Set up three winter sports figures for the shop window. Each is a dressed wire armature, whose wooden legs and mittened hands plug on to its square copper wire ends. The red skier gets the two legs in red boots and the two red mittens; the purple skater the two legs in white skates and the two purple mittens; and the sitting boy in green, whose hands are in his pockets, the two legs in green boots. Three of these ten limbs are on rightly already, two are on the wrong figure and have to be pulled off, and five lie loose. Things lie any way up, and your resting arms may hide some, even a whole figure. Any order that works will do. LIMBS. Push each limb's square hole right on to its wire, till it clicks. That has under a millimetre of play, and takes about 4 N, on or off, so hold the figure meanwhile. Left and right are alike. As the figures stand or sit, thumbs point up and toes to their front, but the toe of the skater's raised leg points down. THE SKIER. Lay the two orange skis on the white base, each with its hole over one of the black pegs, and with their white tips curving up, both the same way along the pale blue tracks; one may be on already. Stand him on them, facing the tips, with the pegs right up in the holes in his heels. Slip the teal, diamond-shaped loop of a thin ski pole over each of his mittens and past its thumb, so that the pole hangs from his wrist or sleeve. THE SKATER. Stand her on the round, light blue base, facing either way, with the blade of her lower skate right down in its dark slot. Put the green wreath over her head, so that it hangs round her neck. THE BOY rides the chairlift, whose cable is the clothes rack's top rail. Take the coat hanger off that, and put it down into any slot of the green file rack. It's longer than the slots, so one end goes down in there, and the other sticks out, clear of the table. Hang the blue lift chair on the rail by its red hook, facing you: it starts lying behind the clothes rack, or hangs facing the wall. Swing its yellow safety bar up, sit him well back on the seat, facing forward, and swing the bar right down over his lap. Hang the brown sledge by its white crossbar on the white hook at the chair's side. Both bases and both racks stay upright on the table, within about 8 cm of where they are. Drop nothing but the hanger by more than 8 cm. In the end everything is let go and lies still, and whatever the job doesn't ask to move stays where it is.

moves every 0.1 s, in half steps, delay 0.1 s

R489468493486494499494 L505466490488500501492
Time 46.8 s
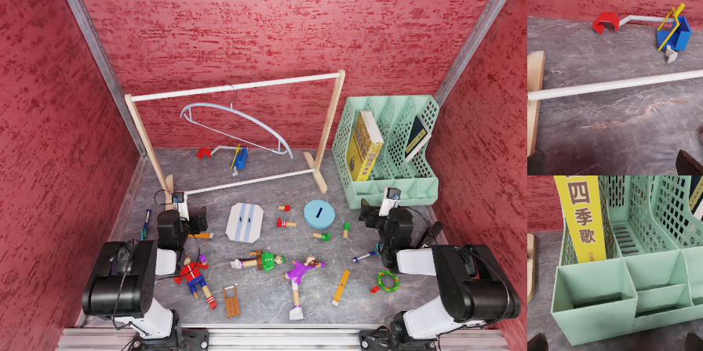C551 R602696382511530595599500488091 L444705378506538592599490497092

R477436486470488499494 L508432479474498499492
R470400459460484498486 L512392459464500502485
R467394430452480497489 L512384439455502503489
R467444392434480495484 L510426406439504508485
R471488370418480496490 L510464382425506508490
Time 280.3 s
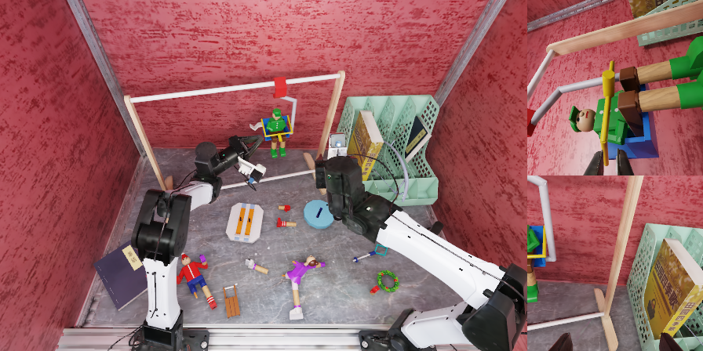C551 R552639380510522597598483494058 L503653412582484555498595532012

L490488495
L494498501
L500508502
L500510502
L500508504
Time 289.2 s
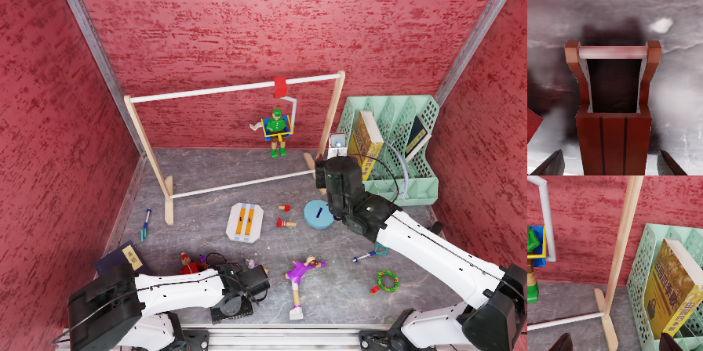C551 R552639380510522597598483494058 L484722300499600501597500524066

L504504502
L502504500
hold
hold
hold
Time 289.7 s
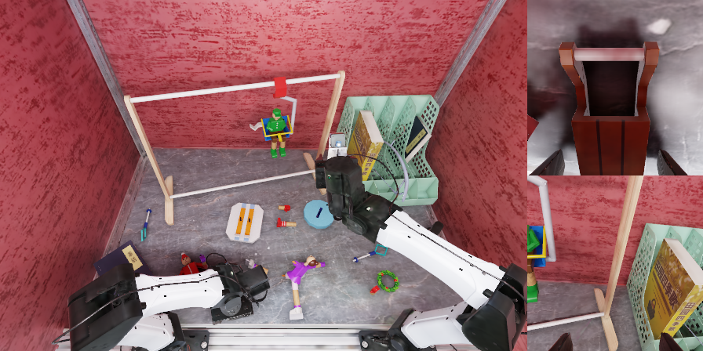C551 R552639380510522597598483494058 L484723301500600502597499524066

hold
hold
hold
L500500500500500500460
L500500500500500500460
L500500500500500500460
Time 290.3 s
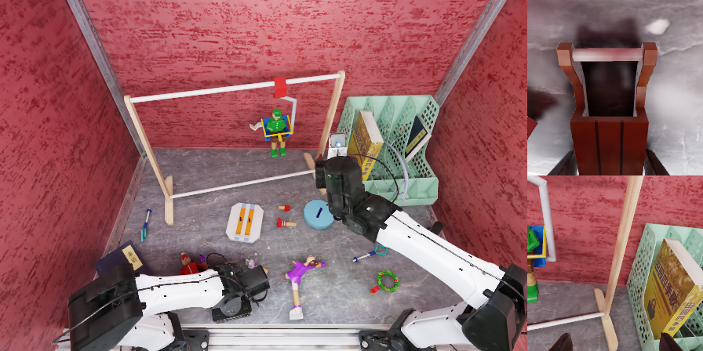C551 R552639380510522597598483494058 L484723301500600502597499524042

L500500500500500500464
L500500500500500500464
L500500500500500500464
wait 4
L500472500
L500446500
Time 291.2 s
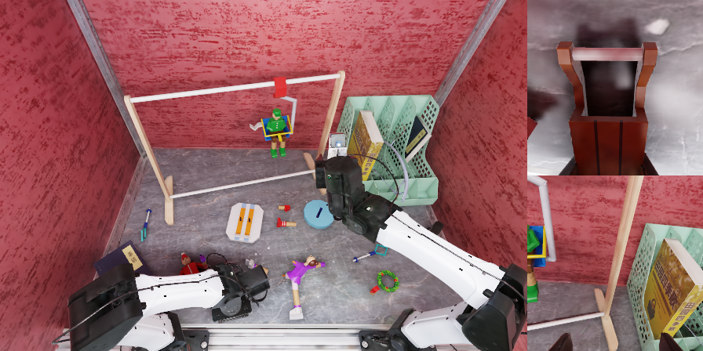C551 R552639380510522597598483494058 L484723301500600502597499524037

L513408513499496494490
L527380527497492488490
L534396544496488481490
L531424549492486479490
L531448551490486477490
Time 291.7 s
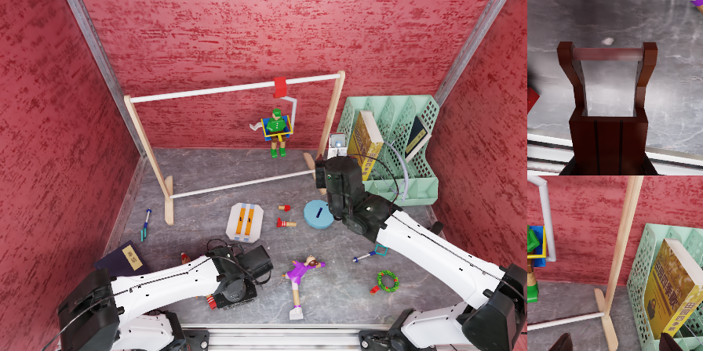C551 R552639380510522597598483494058 L489707307509600503595491529037

L528464537492492481490
L537464548496496478490
L542464559501496474490
L548458577503492468490
L544464565505496472490
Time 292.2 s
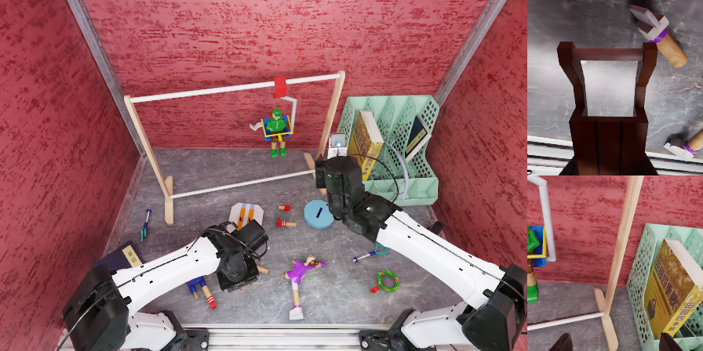C551 R552639380510522597598483494058 L493702316518598500591483538037

L545462571507498471490
L544462577509498469490
L545458593511496467490
L540462577513498471490
L538460580515502469490
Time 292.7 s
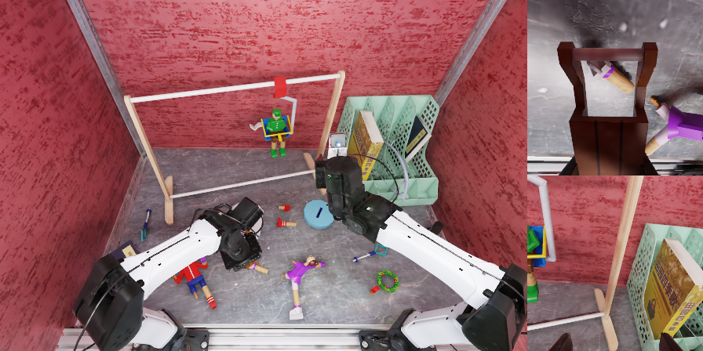C551 R552639380510522597598483494058 L497698330531595503586470542037

L536458584517502470490
L534454602520500466490
L531456586519502472490
L527454585523504470490
L525452589525504470490
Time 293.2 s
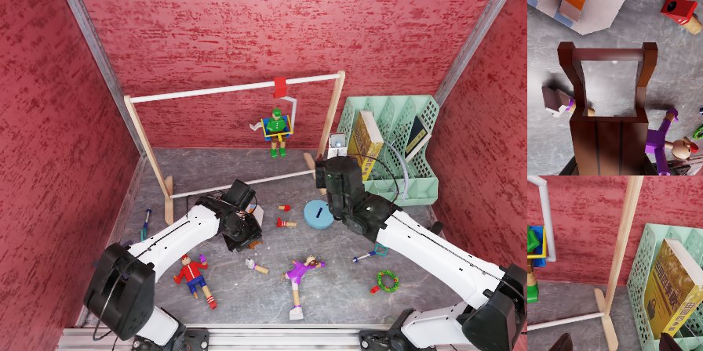C551 R552639380510522597598483494058 L500695343543590510580457542037

L521450605527504469490
L523452591525504472490
L521450591527506473490
L517446592531508473490
L511442606533506471490
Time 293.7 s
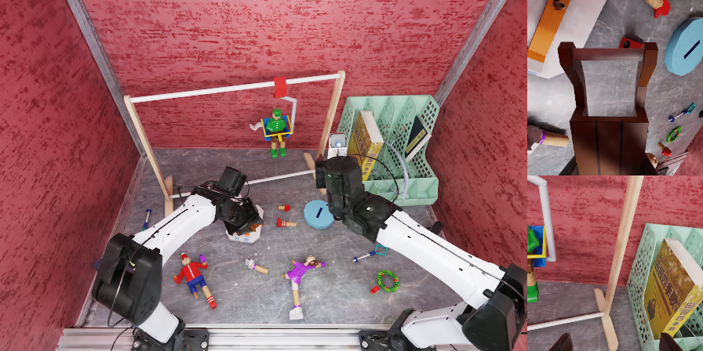C551 R552639380510522597598483494058 L501692357554583518574444538037

L511448590531506475490
L509444589535508475490
L506442593537510476490
L501436607541510474490
L503442591536510478490
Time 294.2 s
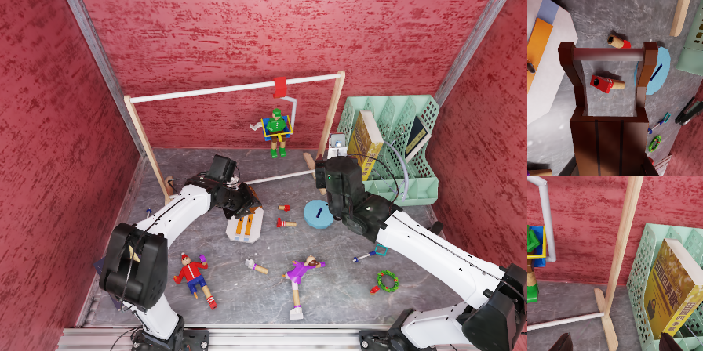C551 R552639380510522597598483494058 L499688371562574527567433530037

L499440586540512478490
L497436588544514478490
L492432598548514479490
L485428603552514479490
L483426603556516480490
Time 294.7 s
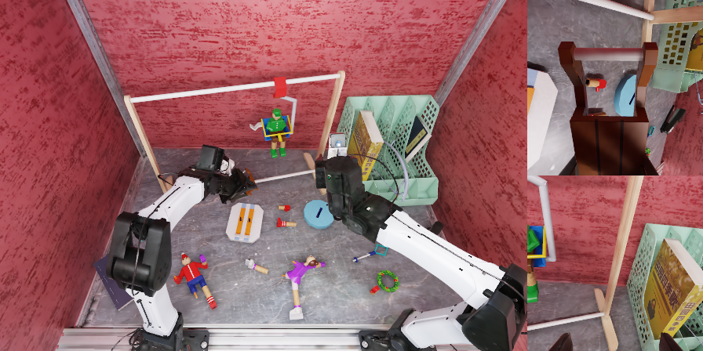C551 R552639380510522597598483494058 L495684386569563536562423516037

L487430587554516481490
L483426587558518484490
L481424589564522484490
L486428573556518488490
L483428571559520490490
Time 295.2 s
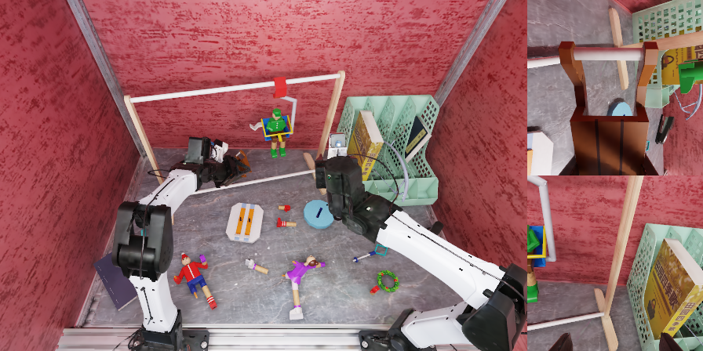C551 R552639380510522597598483494058 L490679400576548545556417495037

L481426566563522492490
L478422572571524493490
L473426570573524493490
L476430560575526496490
L481430552577528498490
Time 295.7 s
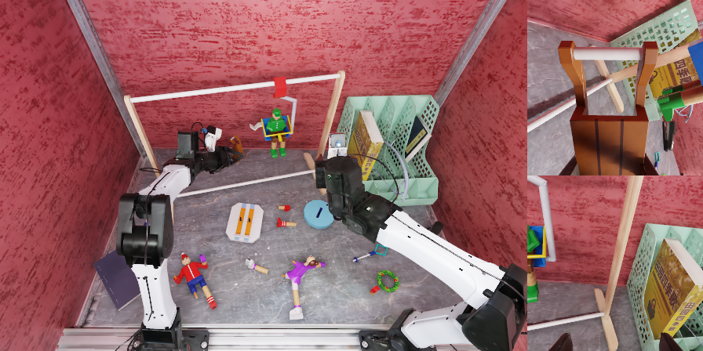C551 R552639380510522597598483494058 L484675412581533549551420468037

L486430543578528500490
L488430537578530502490
L491434529578530504490
L493440525578530506490
L498448518576528506490
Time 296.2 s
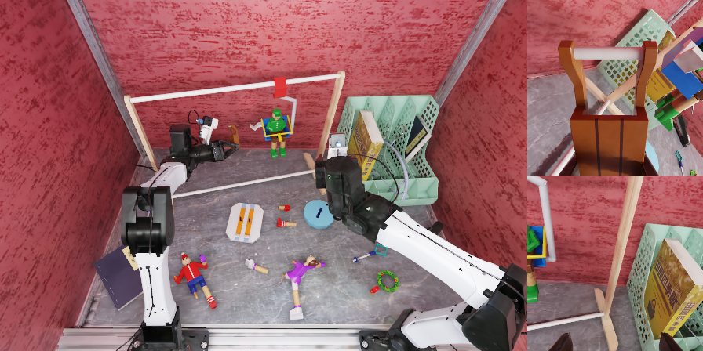C551 R552639380510522597598483494058 L481670420587517546545437437037

L501452514576528506490
L507458509576528508490
L510458505576528508490
L518462500576530508490
L524466496574530508490
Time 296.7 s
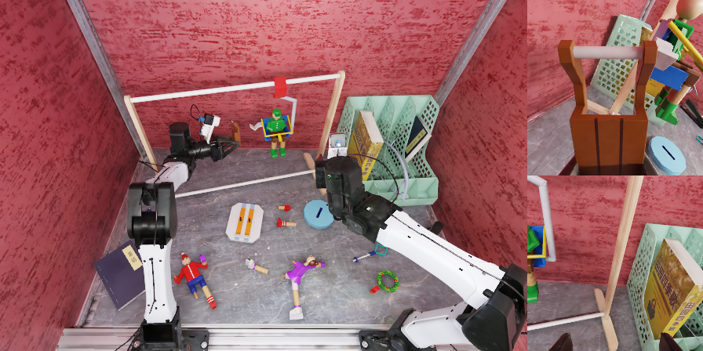C551 R552639380510522597598483494058 L482668423593505537536463414037

L531470495562524506490
L531474493548518505490
L531474493538514504490
L528474497532512503490
L524478500530510503490
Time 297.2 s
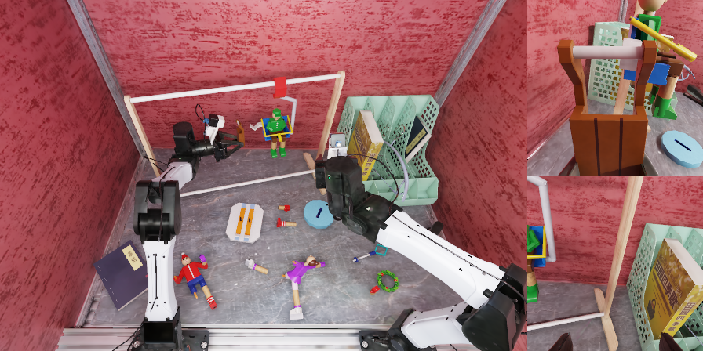C551 R552639380510522597598483494058 L487667423596500528528485405037

L522482500526508503490
L522486500524508502490
L516484500520508500490
L510484501518506500490
L506484501516506500490
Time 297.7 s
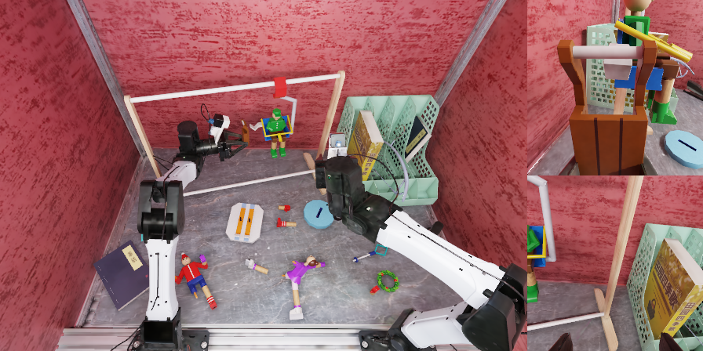C551 R552639380510522597598483494058 L490667423597500525525492403037

L504484500514504499490
L502482500514504499490
L502484500514504501490
L502486500510504501490
L502490500506502501490
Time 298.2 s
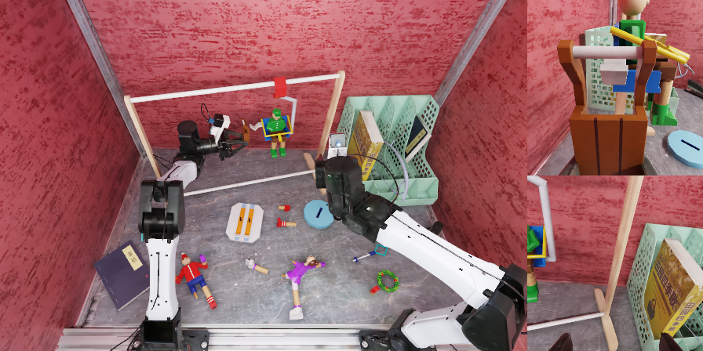C551 R552639380510522597598483494058 L490665423597498524524496403037

hold
L502504500
L502504500
hold
hold
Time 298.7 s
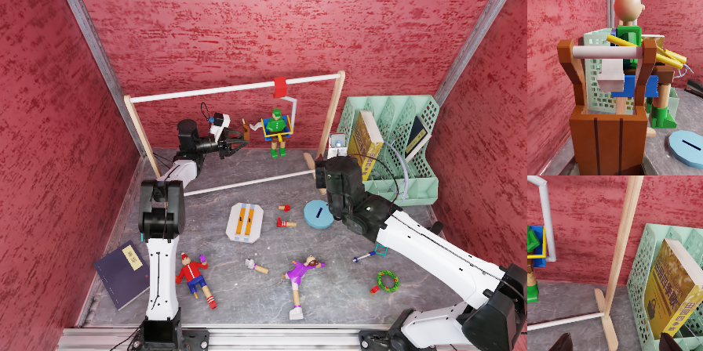C551 R552639380510522597598483494058 L490665423597498523523498403037

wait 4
L506500501
L514500501
L520500502
L524500502498498500490
L516498506
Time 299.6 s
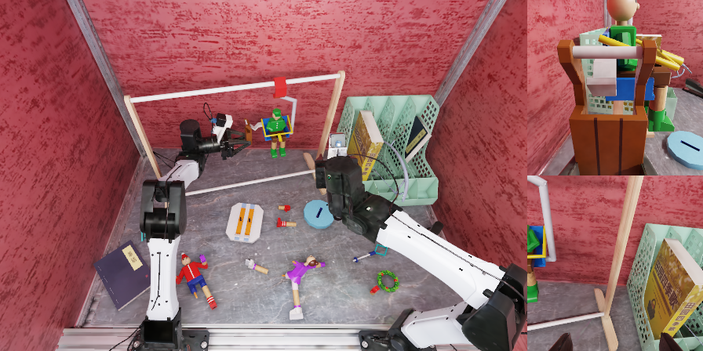C551 R552639380510522597598483494058 L493665423598498522522499402037

L511500509
L509502509
L509502509
L511504509
L513506509498496498490
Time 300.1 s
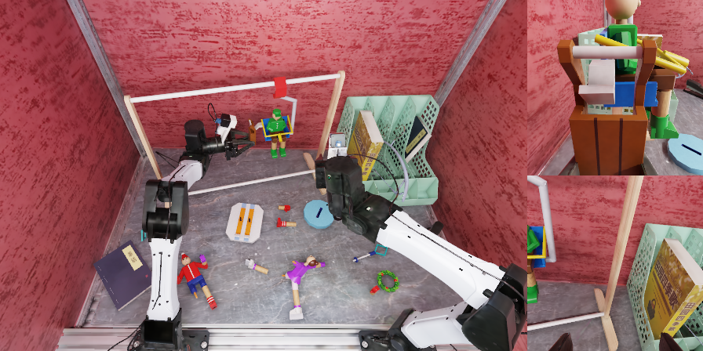C551 R552639380510522597598483494058 L496665423598498522522498402037

L511506509
L505504509
L501500508
L497496506
L497494506
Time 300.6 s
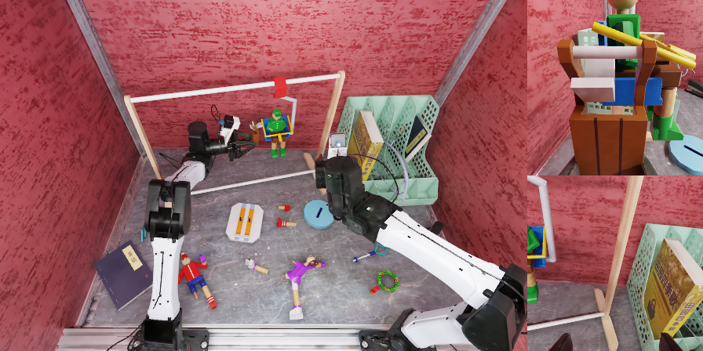C551 R552639380510522597598483494058 L498667423597498522522498403037

L497494506
L497494506
L498496504
L498496504
L498498502
hold
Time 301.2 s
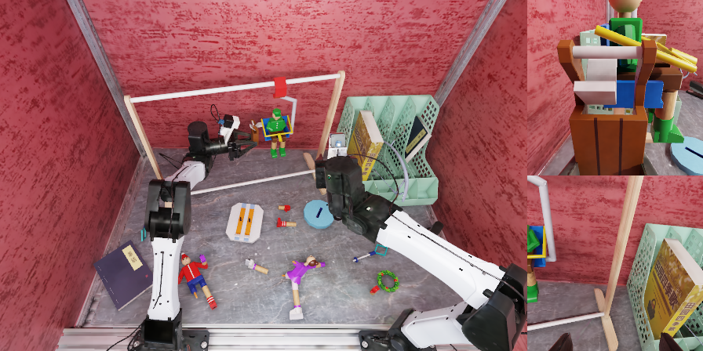C551 R552639380510522597598483494058 L498666424597498523523498403037

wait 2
L502504502
L506510505
L506514505
L506518503
L508516501
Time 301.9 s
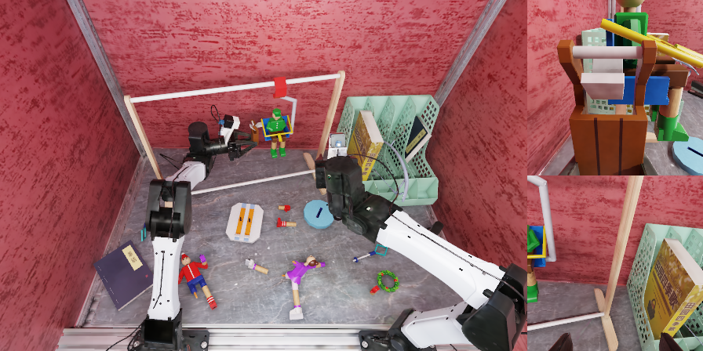C551 R552639380510522597598483494058 L498668425597498524524497403037

L508516499
L508512499
L506508499
L504506498
L502504498
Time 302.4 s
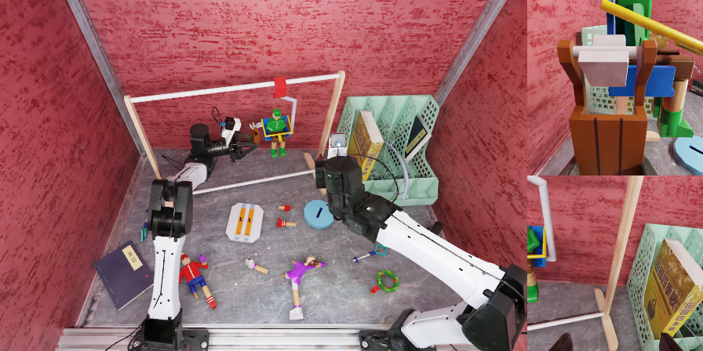C551 R552639380510522597598483494058 L499669425597497524524498403037

L502504498
L502504498
L502504498
L502504498
L502504498
L500504498
L500504498
L500504498
L500504498
L500504498498500502516
L500504500500500502516
L500504500498500500515
hold
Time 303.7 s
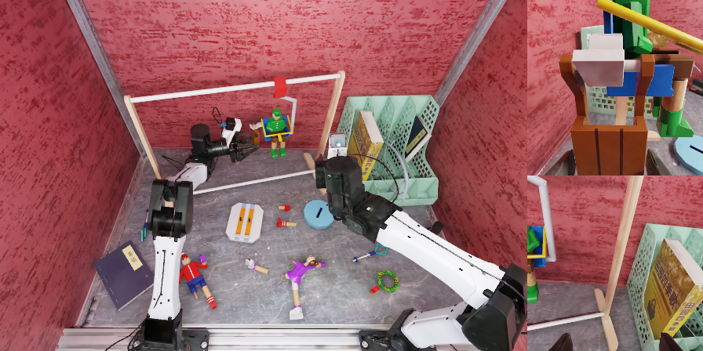C551 R552639380510522597598483494057 L499670425597498524524498403051

hold
hold
hold
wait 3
L473502493
L447502487
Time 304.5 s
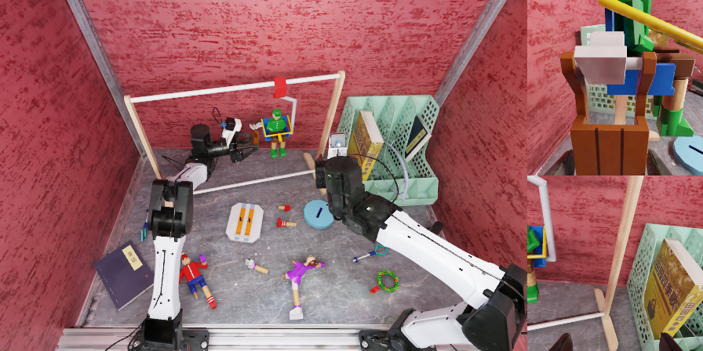C551 R552639380510522597598483494057 L499670425597498524524497403052

L428496473494500501500
L409472465492496499500
L438442455484492498500
L477414447478490496500
L514406445472488495500
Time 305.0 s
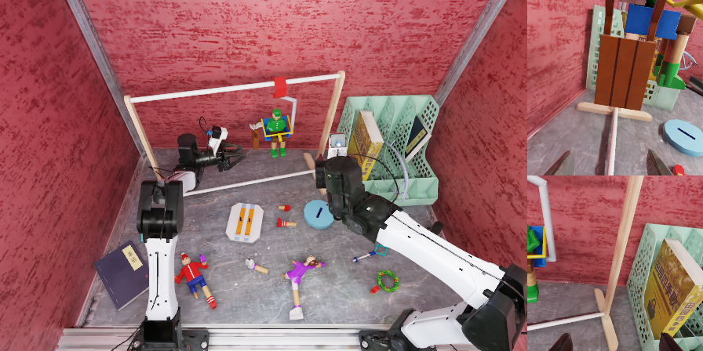C551 R552639380510522597598483494057 L487677421596501529529482406052

L532420445464486496500
L536444447456482497505
L532464447452478499505
L526476446450476499505
L522480442450476501500
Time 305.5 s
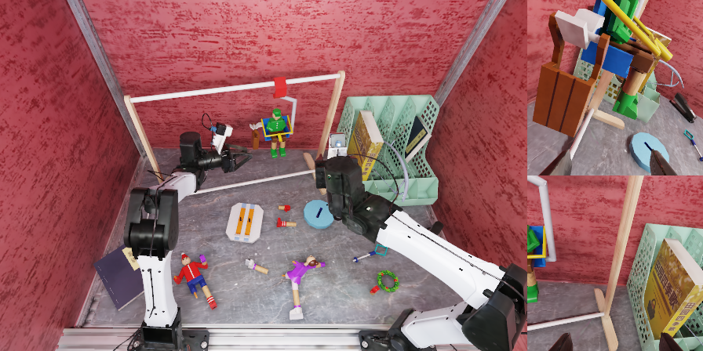C551 R552639380510522597598483494057 L493669409593508536536459416057

L518482440451474503500
L517484433453474505500
L513492429453474505500
L510500425453474507500
L504512422453472509506
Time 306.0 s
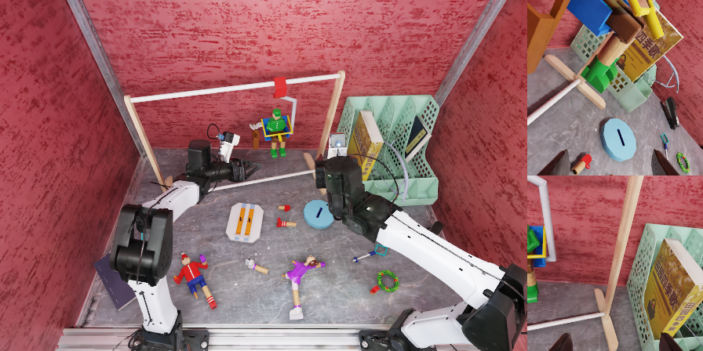C551 R552639380510522597598483494057 L499670396587524543548437439058

L500518418453472511506
L495522413454470513505
L489526410454470515500
L481532408456470518500
L475536407456470518500
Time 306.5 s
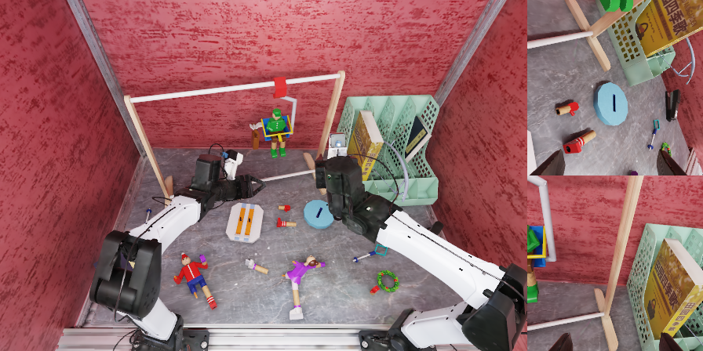C551 R552639380510522597598483494057 L501676379577545546561427469065

L470544402458468522500
L464546400457468524500
L456550399459466526506
L448552398461466528506
L438554397463466530506
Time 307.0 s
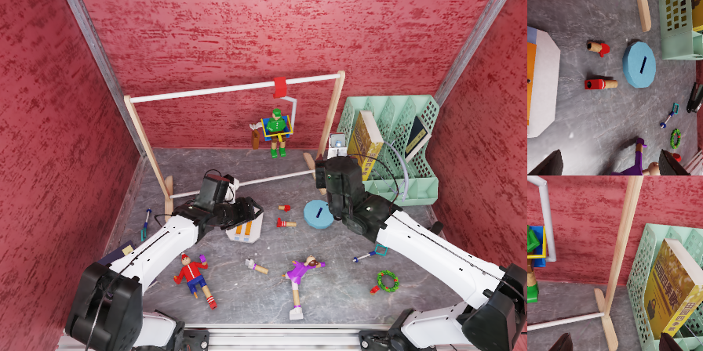C551 R552639380510522597598483494057 L497685359562566543574432499070

L432556397464466533500
L424554398466464537500
L420554397468464539500
L412554400471466543505
L402552401473466545505
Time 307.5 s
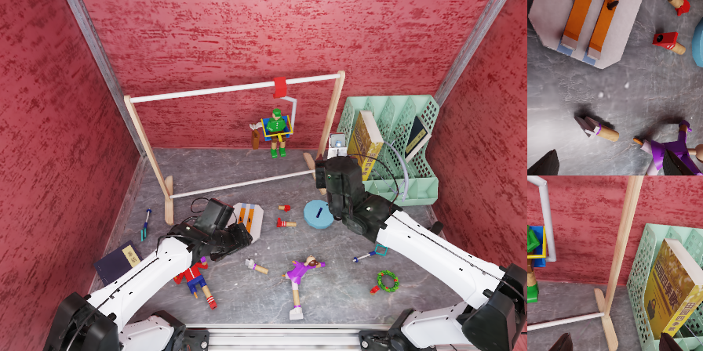C551 R552639380510522597598483494057 L487696340539585535583451525075

L393550405477466548500
L389546406479466550500
L384542412483468552500
L380538417484470555500
L392542437489476549500
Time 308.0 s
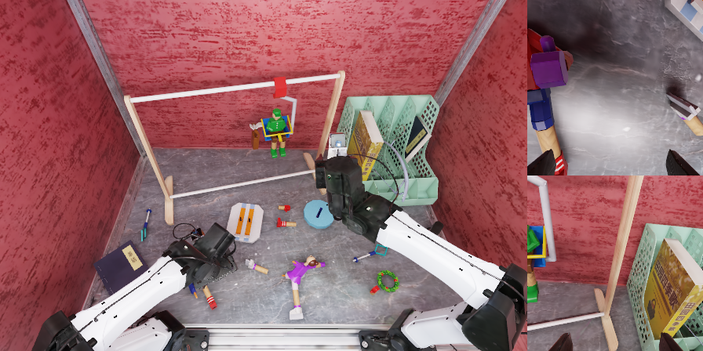C551 R552639380510522597598483494057 L471705323508596527587480545078

L404546454494480542500
L432530473497488530500
L459510486500492518500
L478492496503496510500
L482492496501498506500
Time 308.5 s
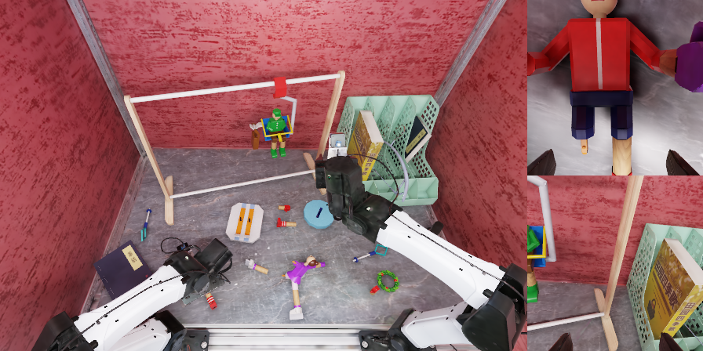C551 R552639380510522597598483494057 L460713316488597523585498553078

L484492496
L486492495
L488494497
L490494495
L494496497
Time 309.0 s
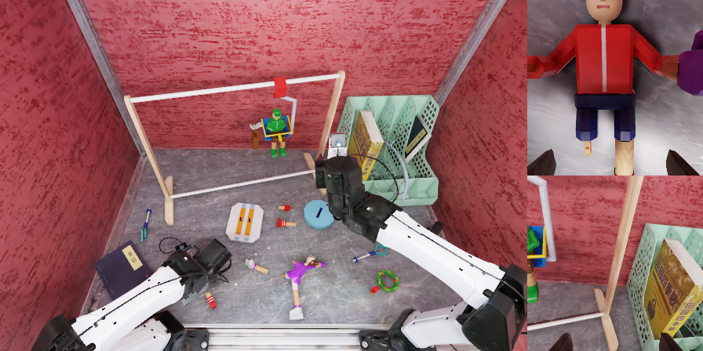C551 R552639380510522597598483494057 L459712316487596524585498553078

L496498498
hold
hold
hold
L502498502
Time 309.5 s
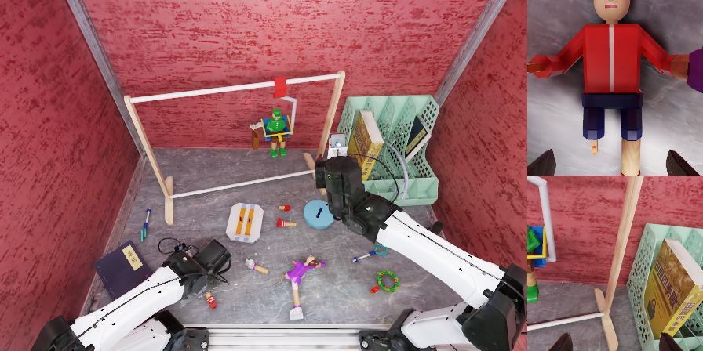C551 R552639380510522597598483494057 L458712315486596524585500553078

L502498502
L502498502
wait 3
L499514508
L497528512
L495532510
L495540506
L498538504
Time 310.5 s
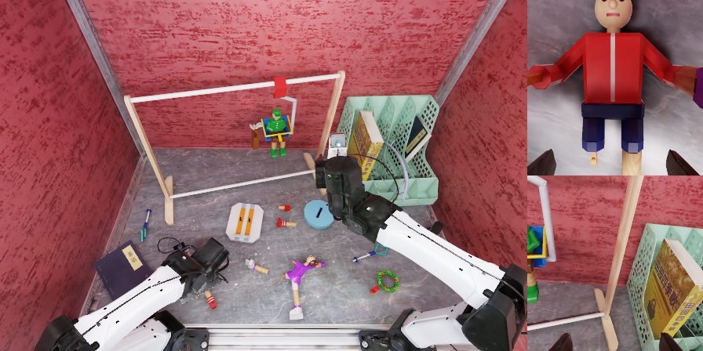C551 R552639380510522597598483494057 L457714317485596524584500554078

L498536504
L500530502
L500528500
L500528500
L498530498
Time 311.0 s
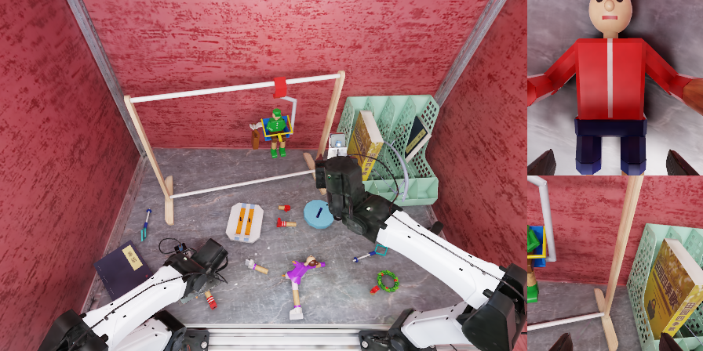C551 R552639380510522597598483494057 L456718318485596525585499553078

L498532498
L500526496
L500520496
L501516494
L499516492
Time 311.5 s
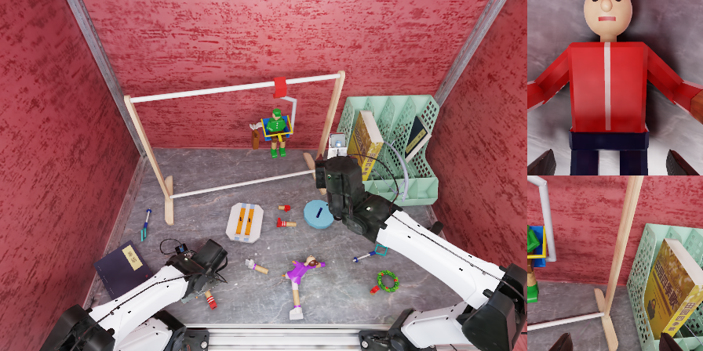C551 R552639380510522597598483494057 L456720319485596525585499553078

L499516490
L499516490
L499512492
L503506494
L502502498
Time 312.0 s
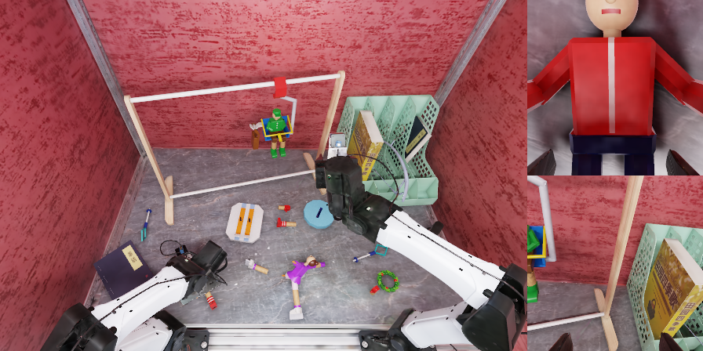C551 R552639380510522597598483494057 L456722318485596524585500553078

hold
hold
hold
hold
L498502498500498500460
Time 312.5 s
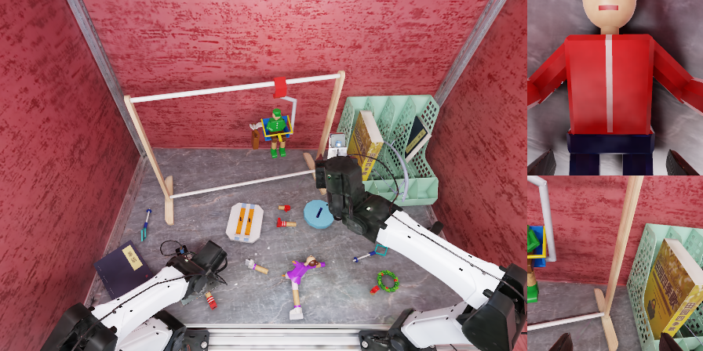C551 R552639380510522597598483494057 L456722318486596523585499553078

L498502498500498500460
L500500500500498500460
L500500500502500500460
L500500500500500500460
L500500500500498500460
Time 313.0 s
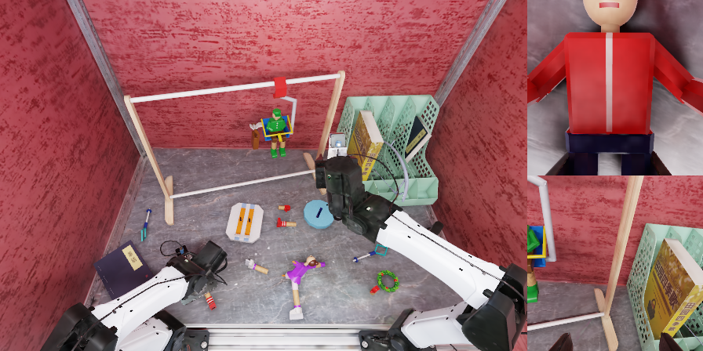C551 R552639380510522597598483494057 L456722318486596523585499553050

hold
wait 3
R478516496500490504500 L500476500
R454530493499482508500 L498450498
R425548484501468512500 L509426507500510498490
R402556478500456516500 L522410518501518494490
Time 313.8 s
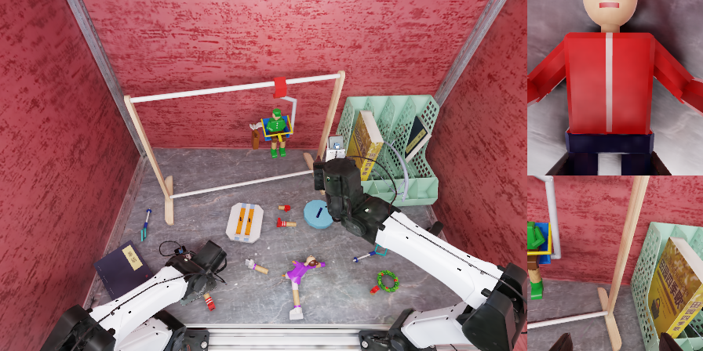C551 R549642380506523597599484498057 L456720317485596522584501553050

R393556469502450520500 L534418524497532492490
R389546460506448523500 L538432520491544489490
R390538451505448525494 L538444518489550489490
R391532443507446527494 L540448518489554487490
R398524435507446529495 L542446520491558485490
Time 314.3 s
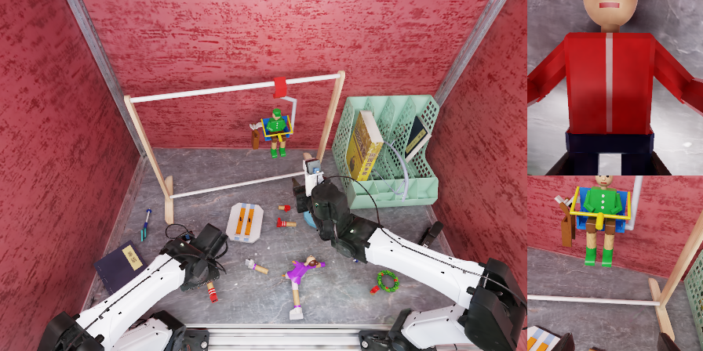C551 R532656373476525594596490527054 L461707321495598520592497538050

R403524428505446529500 L544446523494560483490
R410520418505446527500 L544448521496560481490
R415516411505446527500 L544450519496560479490
R423516404505446527500 L543452516496560478490
R432514399503444526500 L543452516496558478490
